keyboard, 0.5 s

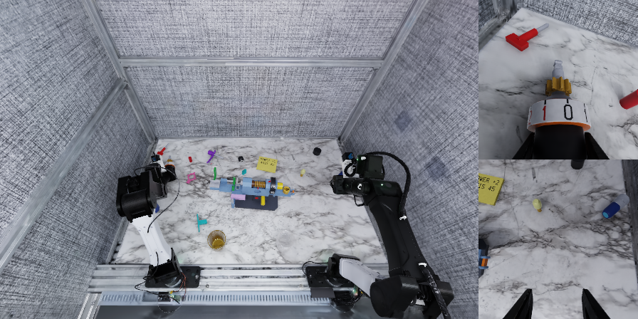R 387 661 418, 1 80 60, 100 0 -1, 43. L -369 845 620, -4 48 87, 95 -25 18, 43. Camera 878, 0 78 63, 100 0 0

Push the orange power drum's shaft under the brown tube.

L> a1 r40 x15
